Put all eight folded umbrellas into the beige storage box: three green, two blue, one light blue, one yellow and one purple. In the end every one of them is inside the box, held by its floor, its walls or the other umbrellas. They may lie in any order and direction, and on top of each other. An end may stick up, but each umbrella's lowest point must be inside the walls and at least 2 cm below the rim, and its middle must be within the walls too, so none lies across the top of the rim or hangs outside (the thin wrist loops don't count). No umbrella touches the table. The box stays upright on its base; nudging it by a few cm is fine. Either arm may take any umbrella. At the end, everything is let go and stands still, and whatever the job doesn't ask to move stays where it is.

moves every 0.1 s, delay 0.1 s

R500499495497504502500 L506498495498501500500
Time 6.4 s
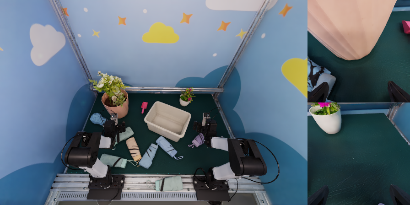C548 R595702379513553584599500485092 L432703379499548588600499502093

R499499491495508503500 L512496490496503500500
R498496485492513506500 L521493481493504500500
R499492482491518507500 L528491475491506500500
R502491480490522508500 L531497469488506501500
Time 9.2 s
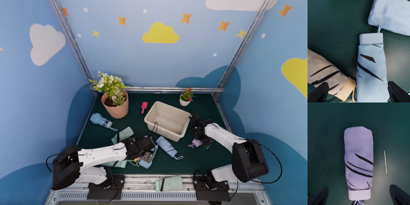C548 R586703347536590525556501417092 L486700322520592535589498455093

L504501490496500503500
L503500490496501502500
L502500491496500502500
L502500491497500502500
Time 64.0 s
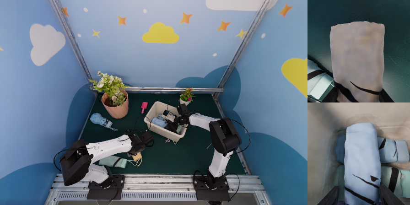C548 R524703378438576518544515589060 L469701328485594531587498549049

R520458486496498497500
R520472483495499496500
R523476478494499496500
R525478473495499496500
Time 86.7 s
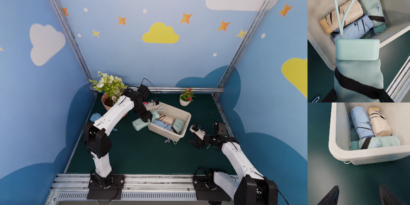C548 R562691346436565541556503583060 L493664364536593507561483423050

L530501541503479500490
L530504541503478500490
L531507542504478500490
L531511541504478501490
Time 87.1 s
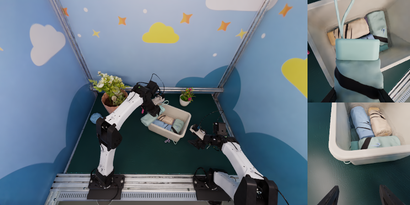C548 R562691346436565541556503583060 L504663373535593513574482435050

L531515540504478501490
L528524536504479502490
L525531532504479502490
L518539524503482504490
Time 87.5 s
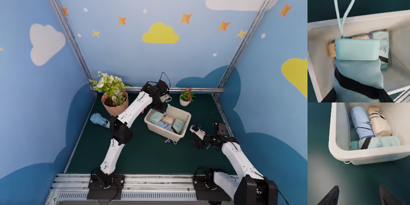C548 R562691346436565541556503583060 L514670380531594518584482449050

L514542522503485504490
L512541522504488503490
L508546521504492504490
L506550520504495504490
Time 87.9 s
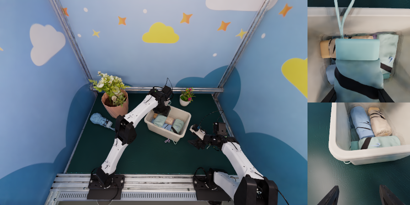C548 R562691346436565541556503583060 L517680380525595517590484458050

L506549518504497503490
L505547518504498503490
L505543519505499503490
L503539518505499503490
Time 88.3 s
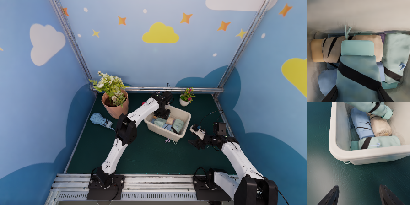C548 R562691346436565541556503583060 L518691381523596516590485460050

L502533515505499503490
L500527512504499503490
L498526508503499503490
L496525505502499503490
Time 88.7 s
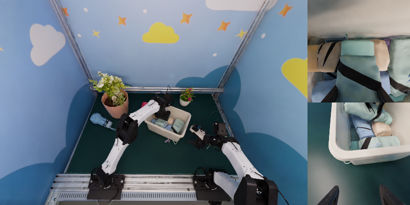C548 R562691346436565541556503583060 L519695383523596518590486460050

L495525503501499504490
L494520501500500505516
L493517500500500505516
L493515500499499505514
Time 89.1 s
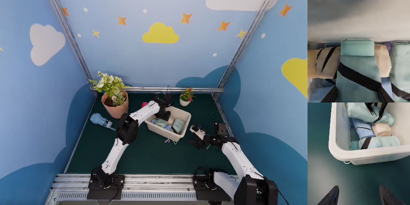C548 R562691346436565541556503583060 L519697384523595519591486460064

L495512504501499504500
L497499507502499502500
L498489509504498501500
L495473508505494500509
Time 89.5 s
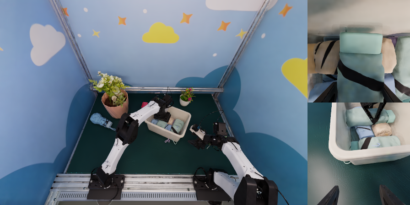C548 R562691346436565541556503583060 L519697383522596517591487460064

L489464506506491500509
L478453499507485500506
L469440495509481500500
L461439494511479500500
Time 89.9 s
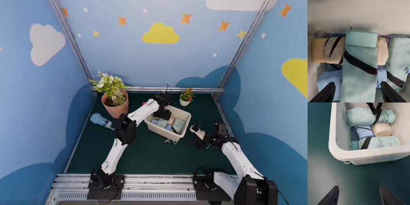C548 R562691346436565541556503583060 L516686380522596520594485469073

L456448494510478501500
L453468495508478502500
L452482500506478503500
L448493504505478503500
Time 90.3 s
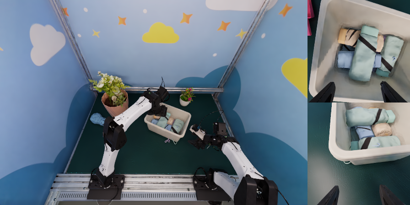C548 R562691346436565541556503583060 L507670374520594528597484482073

L446495508506478503500
L447496508507480502500
L450496510508480501500
L451498511509481500500
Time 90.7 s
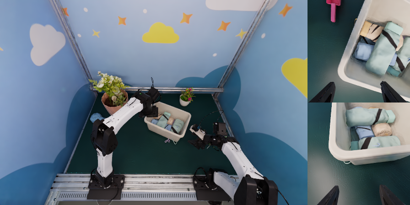C548 R562691346436565541556503583060 L490669371512595530599486503073

L452501511509481500500
L451504511509482501500
L452504512509482501500
L452505512509482501500
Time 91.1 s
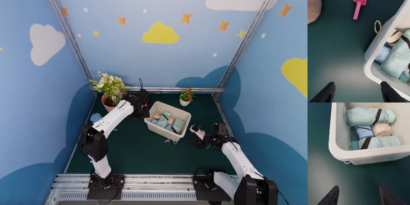C548 R562691346436565541556503583060 L478671369508594532597485518073

L451506512509482501500
L451507511508482501500
L451507511508482501500
L451508511508482501500
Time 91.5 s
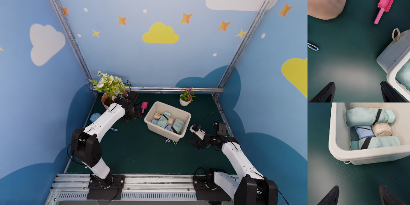C548 R562691346436565541556503583060 L464673368504594534593484533073

L451509510508483502500
L451510510508483502500
L451510510508483502500
L450511511508483502500
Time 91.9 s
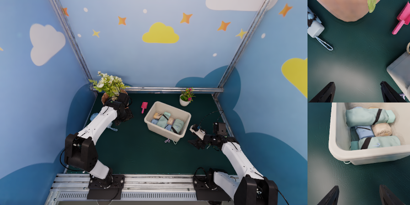C548 R562691346436565541556503583060 L450677368500593536586482548073

L451512512507483502500
L451513513507484502500
L452514513506484502500
L452515513506484502500
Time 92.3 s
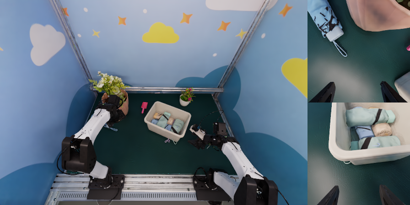C548 R562691346436565541556503583060 L435682368494593536575480563073

L452515514505484502500
L452517515504484502500
L452520516503485502500
L453525517502485502500
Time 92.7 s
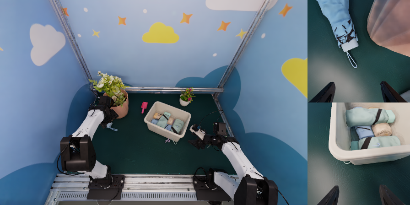C548 R562691346436565541556503583060 L424684370490592537565478573073

L454526518501485503500
L466520516502489503500
L469517518502489504500
L470512520503490505500
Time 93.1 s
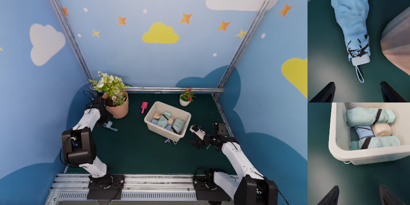C548 R562691346436565541556503583060 L413691373487593533554479581073

L468512522502489505500
L471510518502491505500
L474508516502492506500
L476507515502492507500
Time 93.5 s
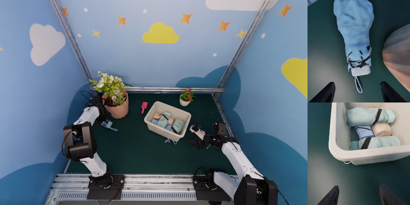C548 R562691346436565541556503583060 L409694377486594532549478585073

L476507516502493507500
L476508514501493507500
L476508512501493507500
L477507512501493507500
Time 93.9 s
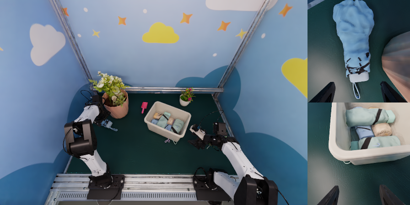C548 R562691346436565541556503583060 L407695380484594531546479586073

L477508512501493507500
L478508511501494507500
L479507508501494506500
L481505506501495506500
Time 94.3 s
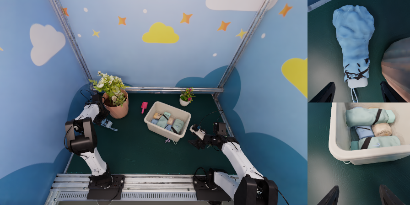C548 R562691346436565541556503583060 L406696382483594530543479588073

L482504506501496506500
L483504505501496507500
L484505505500497506500
L486505503500497506500
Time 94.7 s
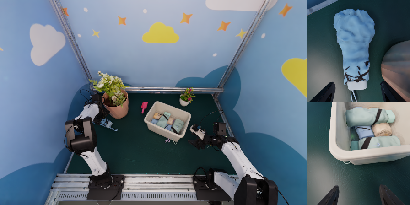C548 R562691346436565541556503583060 L404697383481593530542480588073

L490503503500498504500
L494500502501499503500
L498499501
hold
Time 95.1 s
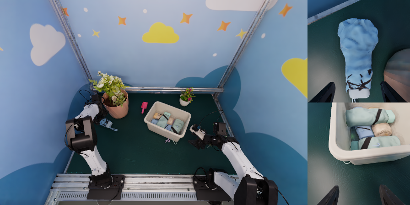C548 R562691346436565541556503583060 L401697384476592531541481589073

hold
L501501498
L502501498
L502501498
L502501498
L501501498
L501501499
L502501499
L496508500501502498509
L491515501503503497509
L487525507504504497506
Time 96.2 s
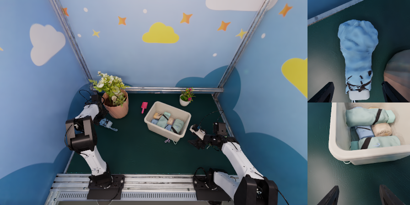C548 R562691346436565541556503583060 L400699383477592531541480589081

L487530515506505497500
L494534519504504499500
L500536518501502500500
L503527513499500502500
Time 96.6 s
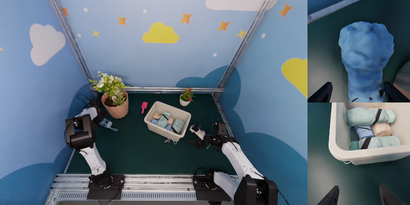C548 R562691346436565541556503583060 L396708384479592532541478589082

L504520508498499503500
L504513504498499503500
L503510503
L502509502500499501491
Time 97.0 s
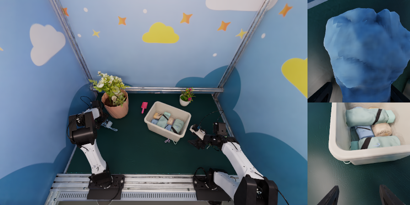C548 R562691346436565541556503583060 L397714386478593530541481589082

L503509502500499501491
L504509502500499501489
L505509502499499500494
L504508502498500500460
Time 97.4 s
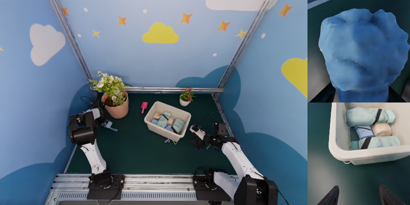C548 R562691346436565541556503583060 L397715387476592532541479589069

L504507501498500500460
L503507499497500500460
L503506499497500499460
L503497497497501499460
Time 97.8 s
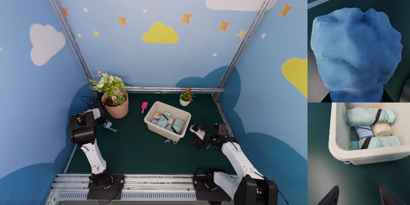C548 R562691346436565541556503583060 L397715387476592532541479589050

L504488495498501499460
L507475491498503499490
L511462488499504500490
L516449485501506500490
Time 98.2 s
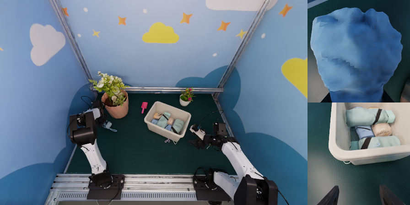C548 R562691346436565541556503583060 L398713384477593528540483590050

L517440487505508501490
L519446490505508501490
L518458491504508501490
L514477495501506501490
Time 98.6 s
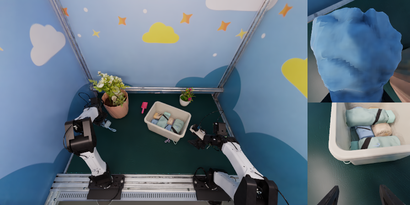C548 R562691346436565541556503583060 L402698380478592533545480587050

L509487498501505500490
L506490501501504500490
L504489503503503501490
L503488505504503501490
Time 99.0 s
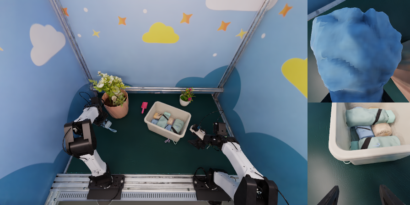C548 R562691346436565541556503583060 L404698378479593531546481587050

L503488506504503501490
L503488506504502501490
L502489505504502501490
L501492505503501501490
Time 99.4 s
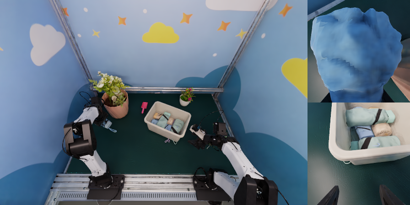C548 R562691346436565541556503583060 L404696378480592533548480586050

L499495504
L499498503
L499499503
L499499503
L499499503
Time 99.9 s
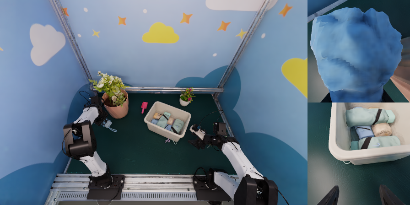C548 R562691346436565541556503583060 L404695379480592534548480585050

L499499502
L499499502
hold
hold
hold
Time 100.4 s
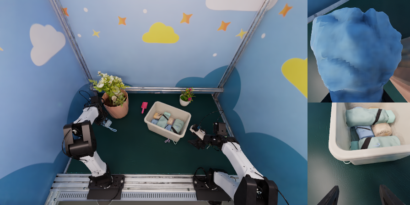C548 R562691346436565541556503583060 L404695379479592534548479585050

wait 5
L509500494499502500490
L517498488499504500490
L528495480499507499490
L534492472498508499490
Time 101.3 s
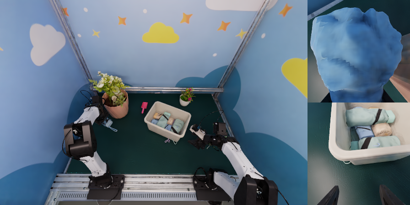C548 R562691346436565541556503583060 L408694379481591536552479583050

L537491469498509499490
L539493469497509499490
L539496468496509499490
L539498468496509498490
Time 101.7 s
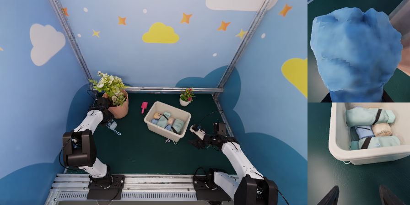C548 R562691346436565541556503583060 L419689373484591539560478577050

L538498469496509498490
L538497470496509498490
L539496473496509499490
L539497475496510499490
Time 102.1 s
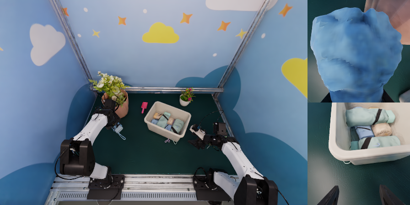C548 R562691346436565541556503583060 L432686367490591541570477567050

L538497477497510499490
L536496479497509499490
L536493483498509500490
L536490487498509500490
